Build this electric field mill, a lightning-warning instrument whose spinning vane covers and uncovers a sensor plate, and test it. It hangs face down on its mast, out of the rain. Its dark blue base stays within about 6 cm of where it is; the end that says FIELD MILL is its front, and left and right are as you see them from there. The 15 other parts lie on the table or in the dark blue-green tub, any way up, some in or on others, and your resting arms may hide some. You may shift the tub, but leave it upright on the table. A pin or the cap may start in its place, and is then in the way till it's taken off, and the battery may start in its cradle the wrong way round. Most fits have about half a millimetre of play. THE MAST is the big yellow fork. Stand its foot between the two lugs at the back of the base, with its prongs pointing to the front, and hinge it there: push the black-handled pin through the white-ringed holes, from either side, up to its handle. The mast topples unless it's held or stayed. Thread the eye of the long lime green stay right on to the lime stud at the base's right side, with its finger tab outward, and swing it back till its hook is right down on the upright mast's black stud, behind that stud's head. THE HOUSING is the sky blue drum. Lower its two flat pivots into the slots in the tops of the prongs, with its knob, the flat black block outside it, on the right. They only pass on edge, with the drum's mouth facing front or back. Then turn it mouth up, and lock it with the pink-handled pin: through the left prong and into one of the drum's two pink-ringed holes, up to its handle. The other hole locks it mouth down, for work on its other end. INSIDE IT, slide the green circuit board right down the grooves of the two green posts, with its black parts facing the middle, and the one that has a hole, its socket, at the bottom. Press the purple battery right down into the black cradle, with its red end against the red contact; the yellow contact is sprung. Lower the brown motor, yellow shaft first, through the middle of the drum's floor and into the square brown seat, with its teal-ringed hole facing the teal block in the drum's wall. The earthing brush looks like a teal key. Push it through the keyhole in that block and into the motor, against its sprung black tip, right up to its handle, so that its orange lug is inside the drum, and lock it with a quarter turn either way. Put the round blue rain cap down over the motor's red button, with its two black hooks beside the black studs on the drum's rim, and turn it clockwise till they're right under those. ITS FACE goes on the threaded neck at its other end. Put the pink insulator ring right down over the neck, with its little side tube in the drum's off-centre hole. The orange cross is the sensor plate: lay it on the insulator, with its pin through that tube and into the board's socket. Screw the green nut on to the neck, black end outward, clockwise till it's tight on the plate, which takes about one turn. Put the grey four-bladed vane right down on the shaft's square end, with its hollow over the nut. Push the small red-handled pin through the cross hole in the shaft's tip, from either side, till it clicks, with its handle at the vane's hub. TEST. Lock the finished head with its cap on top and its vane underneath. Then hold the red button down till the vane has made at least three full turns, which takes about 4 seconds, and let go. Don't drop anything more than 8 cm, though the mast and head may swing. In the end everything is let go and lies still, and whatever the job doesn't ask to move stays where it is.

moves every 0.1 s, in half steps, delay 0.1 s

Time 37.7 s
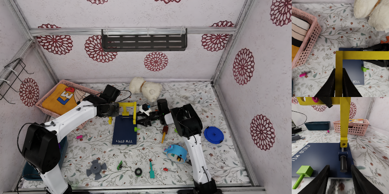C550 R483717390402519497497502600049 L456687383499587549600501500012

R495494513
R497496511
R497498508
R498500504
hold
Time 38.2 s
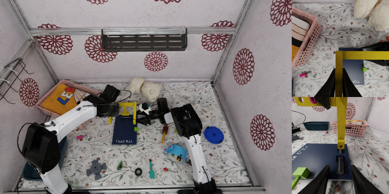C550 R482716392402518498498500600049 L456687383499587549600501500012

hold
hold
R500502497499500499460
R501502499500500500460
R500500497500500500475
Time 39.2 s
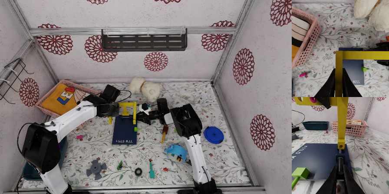C550 R482717392402518499499498600013 L456687383499587549600501500012

R504498496496504498490
R504498496496504498490
R504498496494504500490
R504498496493504498490
R503498497493502498490
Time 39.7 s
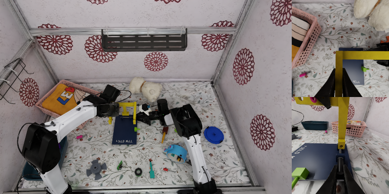C550 R483717392402518501500497600013 L456687383499587549600501500012

R503498497
hold
hold
hold
hold
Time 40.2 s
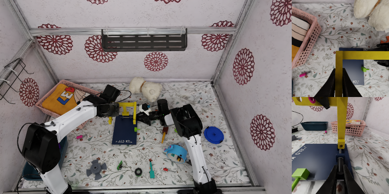C550 R483717391402518501501500600013 L456687383499587549600501500012

hold
hold
hold
R506500500501498501508
R511500500
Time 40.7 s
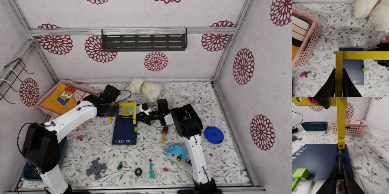C550 R483717391402519501501500600013 L456687383499587549600501500012

R514500500501498499500
R513500499
R518500499502500496500
R521500499
R521500499503502497500
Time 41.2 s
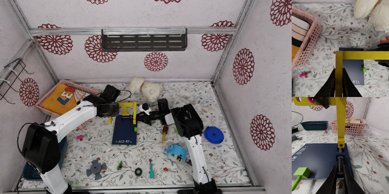C550 R484717391402521501502502600014 L456687383499587549600501500012

R521500499503504494500
R523500500503504494500
R521500502504504493500
R521502502504506493500
R520502500506506492500
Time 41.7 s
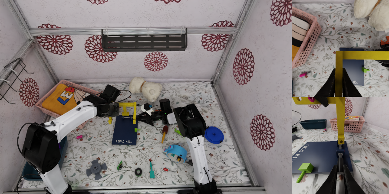C550 R488717390403524504505503600014 L456687383499587549600501500012

R516504499506506492500
R517504500506508492500
R517504500506508492500
R516504502506510492500
R518504502506510492500
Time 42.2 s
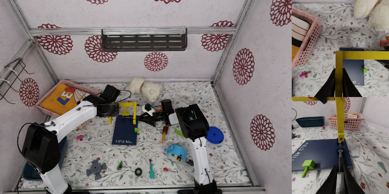C550 R490717390405529509510502599014 L456687383499587549600501500012

R523504503506510492500
R521504508506510492500
R524504508506510492500
R527508508504510490500
R527508508504510490500
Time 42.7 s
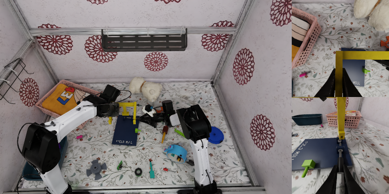C550 R492717388407533513514501599014 L456687383499587549600501500012

R529508511504510490500
R532508513503510492500
R532506513503512489500
R529506516503510492500
R525508517504510493500
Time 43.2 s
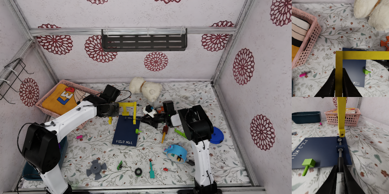C550 R494717387408537515517501599014 L456687383499587549600501500012

R522508517504508496500
R521506519504508496500
R521506519506508494500
R519506517504506496500
R512502519507506496500
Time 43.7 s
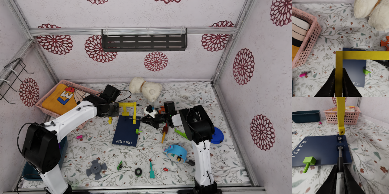C550 R496718387409538515517502598014 L456687383499587549600501500012

R507498519507506499500
R504496518507506499500
R502496517507506499500
R502496517507504499500
R500500500500500500500
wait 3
R499496501503496509500
R499492501505494517500
R499486501508490526500
R497482503509486533500
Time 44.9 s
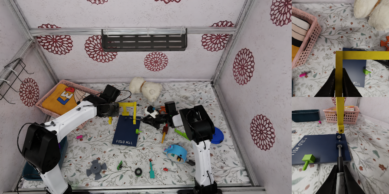C550 R496718387408536516517501598014 L456687383499587549600501500012

R499480501509484533500
R500482500508484531500
R499482499507488524500
R500482497507490519500
R500484497504490513500
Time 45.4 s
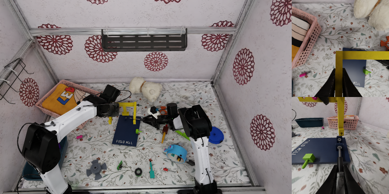C550 R496718388404523513514501599014 L456687383499587549600501500012

R500484497504492510500
R500484497504492510500
R499484496504492510500
R499486496505492509500
R497488497504492504500
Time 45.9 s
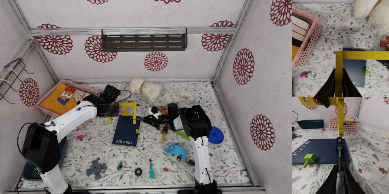C550 R497717388403520512513501599014 L456687383499587549600501500012

R493490496503494503500
R492492497
R490494498
R490494498
R490494498
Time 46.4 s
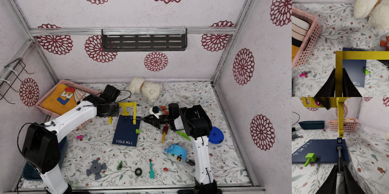C550 R498717388403519512512501599014 L456687383499587549600501500012

R490496498
R492496497
R493498498
R494500497
hold
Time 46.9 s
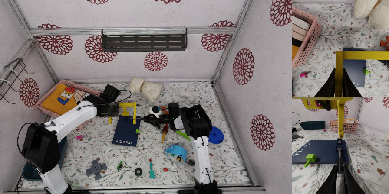C550 R498716388402519511511500599014 L456687383499587549600501500012

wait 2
R506500500 L507504499500506500490
R511500497 L513508499500510500490
R513502499 L514508500500512500490
R513502493 L517512500499514499490
R519504490499498501500 L520516500499516499490
R523504489 L520518498499516499490
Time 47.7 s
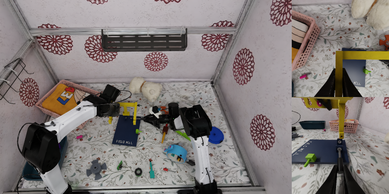C550 R497716388402519511511498599014 L457687383501587550600502495012

R529504486 L520518498499516499490
R527504488 L514518495499512499490
R524506488494498500500 L511518495496508498490
R523506486493498501500 L509518492496506498490
R521504488493500501500 L507516493
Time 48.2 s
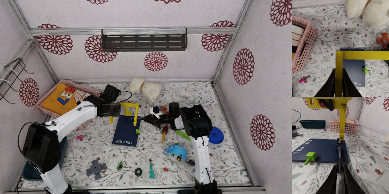C550 R498716388402519511510495599014 L459688383504587550599501490012

R520504486490500501500 L507514493
R519506488490500501500 L506514494
R517506486490500501500 L504514493
R513504488492500500500 L503510494
R500502492 L503506497
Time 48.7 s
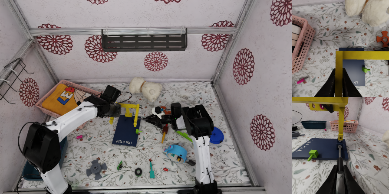C550 R502716388402518511511498599014 L459690383505587548599501488012

R493502493
R490502493
R492502494
R494502497
R496502498
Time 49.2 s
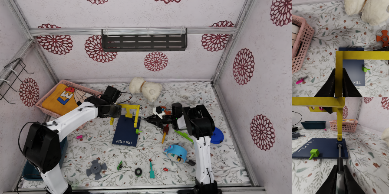C550 R502716388402519511511499599014 L460690383506587548599500488012

R496502498
R496502498
R496502498
R496502498
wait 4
L497502500
L497506500
L497508500
L497510500
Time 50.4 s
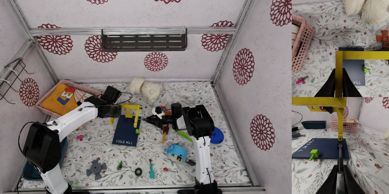C550 R501717387402519511511499599014 L460690382506587548599500488012

L500508503
L500506506
L501508507
L500512506
L501510504
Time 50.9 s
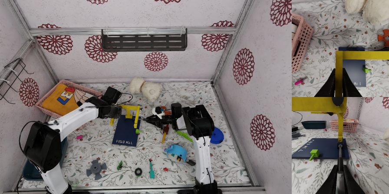C550 R501717387402519511511499599014 L460692383505587548599501488012

L500514503
L500516503
L500514503
L500512500
L500512500
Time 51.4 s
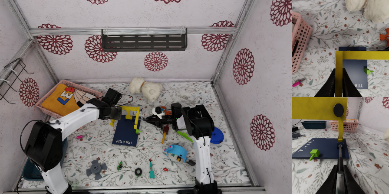C550 R501717387402519511511499599014 L460695383505588548599501488012

L499514499
L499510499
hold
hold
L499496501
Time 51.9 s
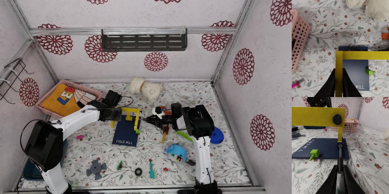C550 R501717387402519511511499599014 L459697382505588548599501488012

L499496501
hold
hold
hold
hold
hold
L499496501
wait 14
L497498503501498499490
L497498503
hold
hold
hold
L500496503
L500494503
L500494503
L500494503
L500494503
L500494503
L500494503
L500494503
L500496503
L500496503
L500496503
L500496503
L500496503
hold
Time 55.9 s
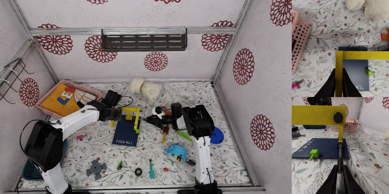C550 R501717387402519511511499599014 L459696383506587549599500488012

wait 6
L500504497
L502508496
L502508496
L500508494
L500508494
L502508496
L502508496
L502508496
L500508494
L499508496
L497506497
L497504497
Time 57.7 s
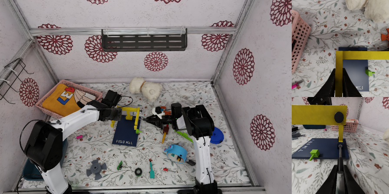C550 R501717387402519511511499599014 L459697383506587549599500488012

hold
hold
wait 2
R494500500
R489500503
R489500503
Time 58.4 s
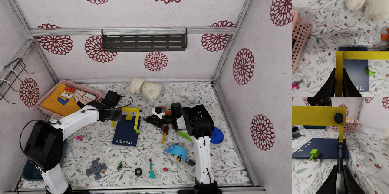C550 R501717387402519511511499599014 L459697383506587549599500488012

R483500502
R482500504
R482500504
R479500504
R476500504
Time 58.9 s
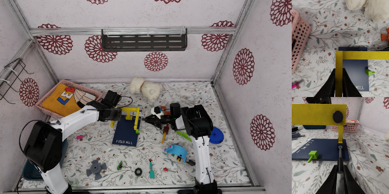C550 R499717388402518510510499599014 L459697383506587549599500488012

R480500502
R482498504
R483500505
R484500504
R483498505
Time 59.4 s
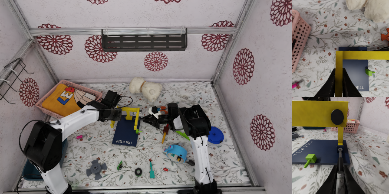C550 R496717388402518510510499600014 L459697383506587549599500488012

R480498505
R480498505
R477498505
R476498507
R483500505
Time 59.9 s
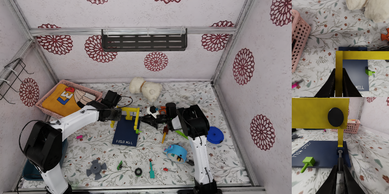C550 R493717388402519510510499600014 L459697383506587549599500488012

R483500505
R477498505
R477498505
R473498504
R500500500500500500500
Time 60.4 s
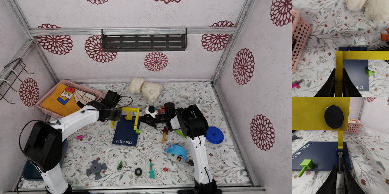C550 R491717389402519510510499600014 L459697383506587549599500489012

R500500500
hold
R499500496
R494500497 L500502500500500500508
R489500497 L499500499
R487500498
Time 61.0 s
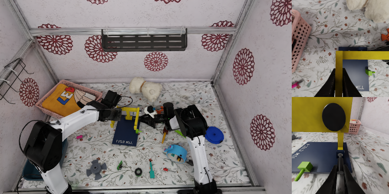C550 R490717389402519510510499600014 L459697383506587549599500489012

R484500501
R482500501
R476500501
R472500502
R473500501
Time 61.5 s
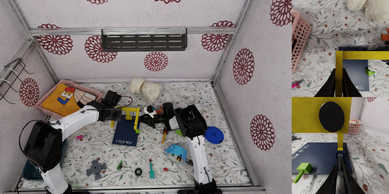C550 R489717389402518509510500600014 L459697383505587549599500489012

R476498498
R500500500 L500500500
L500500500500500500500
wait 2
R496500501 L500498500
R491502503 L500496500
R489502503 L500496500
R486500503 L501496499
R482500501 L501496499
R479500501
R476500501
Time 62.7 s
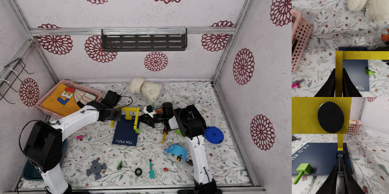C550 R489717389402518509509500600014 L459696383505587550599501489012

R473500501
R476500501
R484502501
R493502501
R493502501
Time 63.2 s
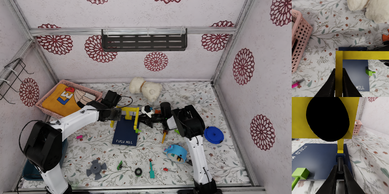C550 R486717390402519509509499600014 L459696383505587550599501490012

R493502501
R493502501
R494502500
R494500500
R494500500
R497500500500500500490 L500496500500500500490
R499500501
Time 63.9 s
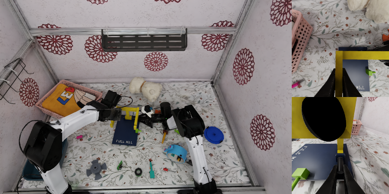C550 R486717390402518509509500600013 L459696383504587550599501490012

R499502501500500500521
R500502500500500500521
R501502499500500500517
R507502496
R510504496
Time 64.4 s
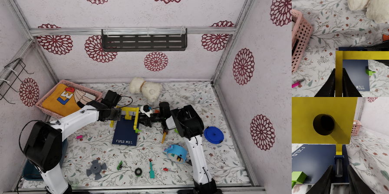C550 R485716391402518510510498599033 L458696383504587549599501490012

R509504495
R509504495
R507504493
R506504492
R503504492
R504504493
R503502497
hold
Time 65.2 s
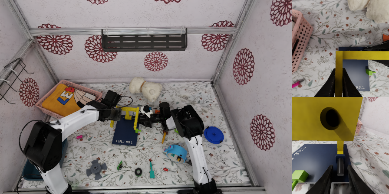C550 R485717389402518509509500600033 L458696383504587549599501490012

hold
hold
R523490500
R542480498499502499500
R561466508493510493518
